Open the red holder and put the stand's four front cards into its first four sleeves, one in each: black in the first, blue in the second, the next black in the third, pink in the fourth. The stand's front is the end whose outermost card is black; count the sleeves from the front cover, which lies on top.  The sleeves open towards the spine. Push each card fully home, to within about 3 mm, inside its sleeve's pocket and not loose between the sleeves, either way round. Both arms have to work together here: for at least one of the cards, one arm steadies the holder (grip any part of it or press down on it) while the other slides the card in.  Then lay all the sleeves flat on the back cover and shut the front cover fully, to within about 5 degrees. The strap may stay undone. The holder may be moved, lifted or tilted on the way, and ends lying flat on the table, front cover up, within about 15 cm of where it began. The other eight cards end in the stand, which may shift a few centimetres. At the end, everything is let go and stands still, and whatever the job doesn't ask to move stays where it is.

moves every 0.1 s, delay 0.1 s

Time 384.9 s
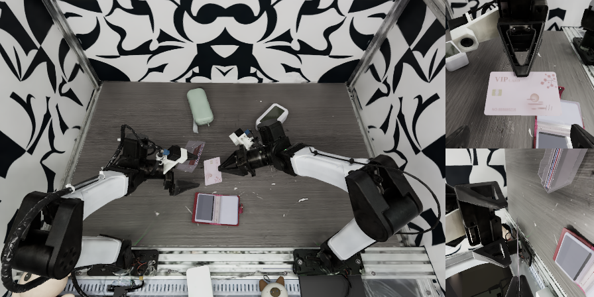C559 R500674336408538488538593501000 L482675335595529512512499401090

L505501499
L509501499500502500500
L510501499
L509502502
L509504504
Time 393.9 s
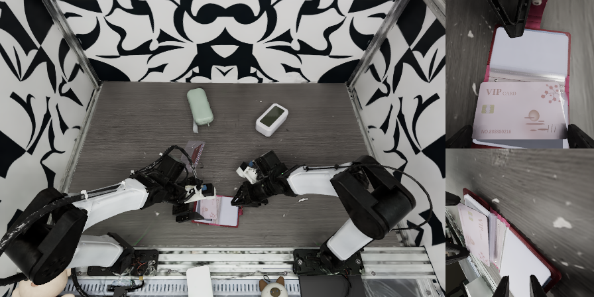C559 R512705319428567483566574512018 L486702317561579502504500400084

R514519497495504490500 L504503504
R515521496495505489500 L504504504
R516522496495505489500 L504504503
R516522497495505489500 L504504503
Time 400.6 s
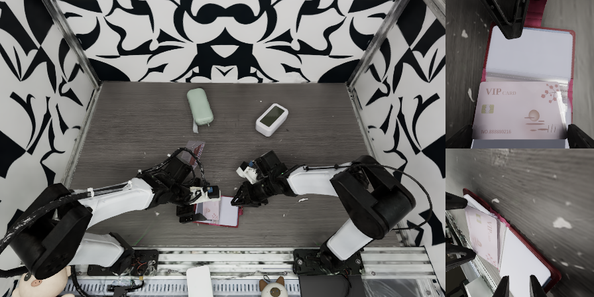C559 R512705319428567483566574512018 L487703317556583503502502400084

R516521496495505489500 L503499502
R516521497495505489500 L503499502
R516521496495505489500 L503499502
R516521496495505489500 L502499502
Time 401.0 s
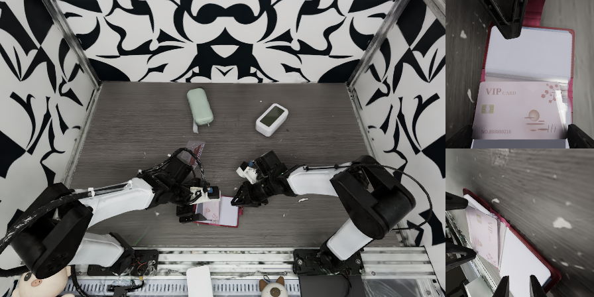C559 R512705319428567483566574512018 L487703317556583502501502400084

R516521496495505489500 L502499502
R516521497495505489500 L502498502
R516521496495505489500 L502499502
R516521496495505489500 L503498502
R516521496495505489500 L504498503
R516521496495505489500 L504498503
R516521496495505489500 L504498503
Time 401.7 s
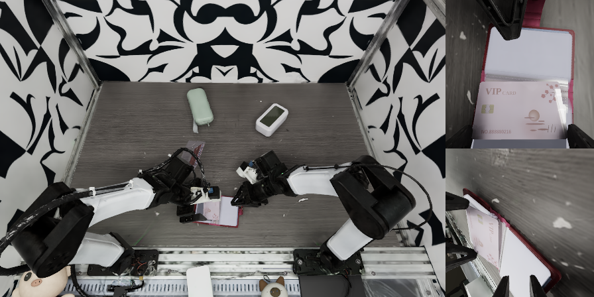C559 R512705319428567483566574512018 L488703317557582502501502400084

R516521497495505489500 L503498503
R516521497495505489500 L502498503
R516521496495505489500 L502497503
R516521496495505489500 L502497503
R516522496495505489500 L502498503
R516522496495505489500 L502498503
R516521496495505489500 L502498502
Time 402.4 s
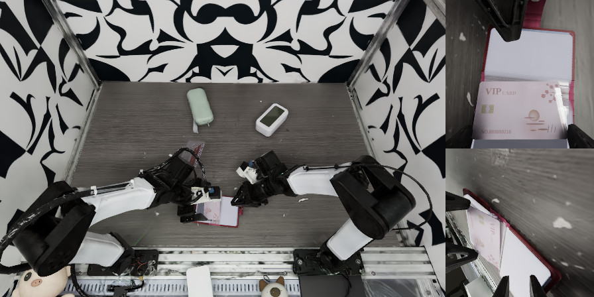C559 R512705319428567483566574512018 L488703317557582502501502400084

R516521496495505489500 L501498502
R516521496495505489500 L501498502
R516521496495505489500 L501498502
R516521497495505489500 L501498502
R516521497495505489500 L501498502
R516521496495505489500 L500498501
R516521496495505489500 L500498501
R516521496495505489500
R516522497495505489500
R516521496495505489500
R516521496495505489500
R516521496495505489500
R516521496495505489500
R516522496495505489500
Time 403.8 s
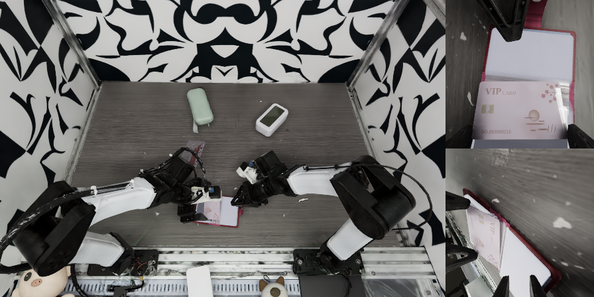C559 R512705319428567483566574512018 L488703317556583502502502400084

R516521497495505489500
R516521497495505489500
R516521496495505489500 L502499500
R516522496495505489500 L502499500499500499500
R516521496495505489500 L502499499
R516521496495505489500 L503499498
R516521496495505489500 L504499497
R516522496495505489500 L504499496499501499500
R516522496495505489500 L505499495
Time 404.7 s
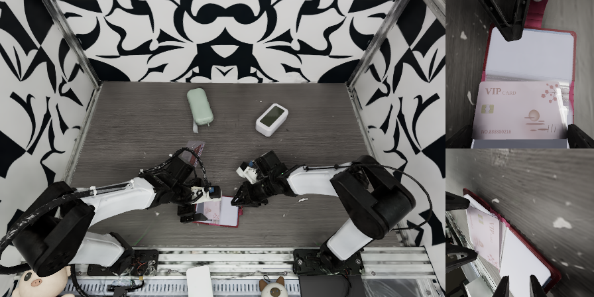C559 R512705319428567483566574512018 L488703317556583502502501400084

R516521497495505489500 L505499495500503499500
R516521496495505489500 L505499496
R516521496495505489500 L504499498
R516521496495505489500 L503499499
